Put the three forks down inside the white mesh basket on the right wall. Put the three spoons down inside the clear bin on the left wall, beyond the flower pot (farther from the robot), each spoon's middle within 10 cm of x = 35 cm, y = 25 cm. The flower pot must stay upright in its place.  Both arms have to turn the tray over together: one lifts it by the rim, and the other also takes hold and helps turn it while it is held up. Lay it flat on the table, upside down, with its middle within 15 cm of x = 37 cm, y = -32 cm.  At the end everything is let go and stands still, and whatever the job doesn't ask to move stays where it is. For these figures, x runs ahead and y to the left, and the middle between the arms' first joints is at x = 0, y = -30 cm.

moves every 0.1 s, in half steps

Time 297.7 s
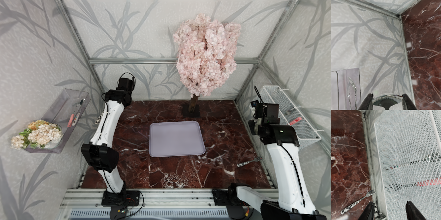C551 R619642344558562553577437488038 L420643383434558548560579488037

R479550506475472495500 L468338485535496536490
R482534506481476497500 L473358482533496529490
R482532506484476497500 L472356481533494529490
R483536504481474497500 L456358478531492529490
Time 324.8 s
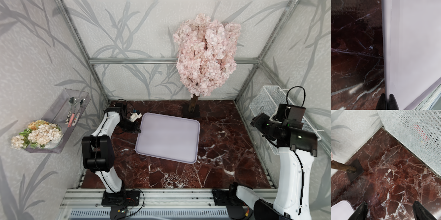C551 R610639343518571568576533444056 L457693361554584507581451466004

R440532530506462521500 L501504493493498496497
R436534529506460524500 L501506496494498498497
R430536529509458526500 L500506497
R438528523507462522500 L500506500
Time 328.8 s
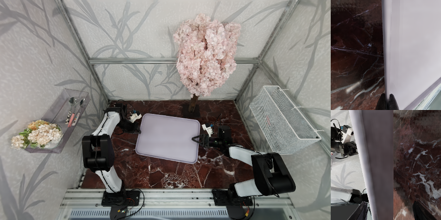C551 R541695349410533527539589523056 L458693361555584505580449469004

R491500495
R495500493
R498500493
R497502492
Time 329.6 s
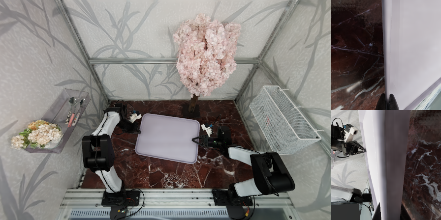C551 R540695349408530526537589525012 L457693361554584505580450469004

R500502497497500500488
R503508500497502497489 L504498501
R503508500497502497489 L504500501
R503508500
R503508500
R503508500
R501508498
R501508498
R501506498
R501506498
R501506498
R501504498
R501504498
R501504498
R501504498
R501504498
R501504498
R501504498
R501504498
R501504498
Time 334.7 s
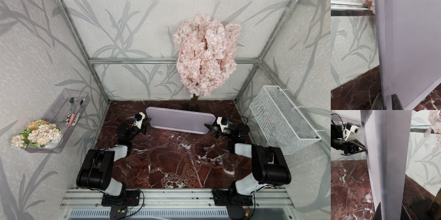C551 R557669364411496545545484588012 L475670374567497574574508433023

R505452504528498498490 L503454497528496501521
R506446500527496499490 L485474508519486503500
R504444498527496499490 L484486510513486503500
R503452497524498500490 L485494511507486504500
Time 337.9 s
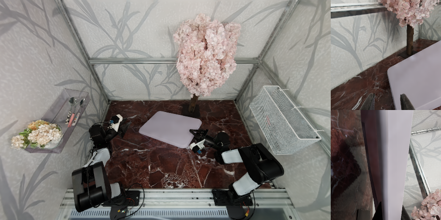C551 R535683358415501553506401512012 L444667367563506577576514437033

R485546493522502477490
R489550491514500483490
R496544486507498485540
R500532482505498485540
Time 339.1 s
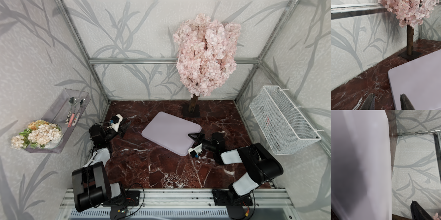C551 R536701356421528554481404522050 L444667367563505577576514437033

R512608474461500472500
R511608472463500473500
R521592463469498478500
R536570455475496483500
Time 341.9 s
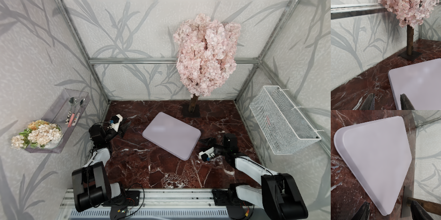C551 R552701344426547548480416551051 L444667367563505577576514437033

R501510493
R501508496
R501504498
hold
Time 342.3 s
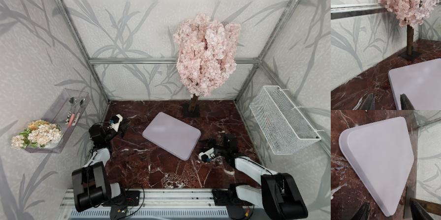C551 R552702344426548546479417552051 L444667367563505577576514437033

hold
hold
hold
hold
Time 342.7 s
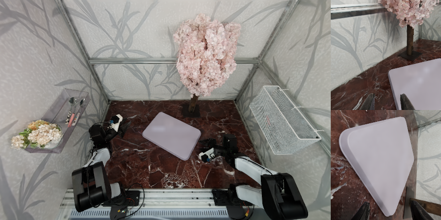C551 R552702344426548546479417552051 L444667367563505577576514437033

hold
hold
hold
hold
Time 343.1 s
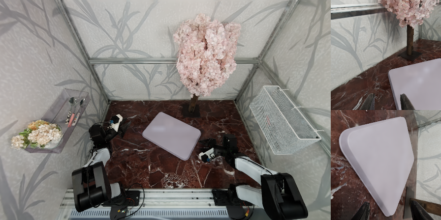C551 R552703344426548546479417552051 L444667367563505577576514437033

hold
hold
hold
hold
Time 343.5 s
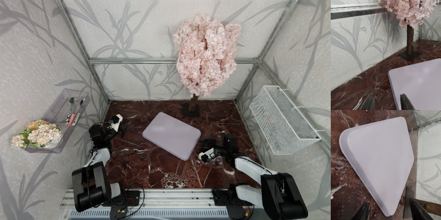C551 R552703344426548546479417552051 L444667367563505577576514437033

done
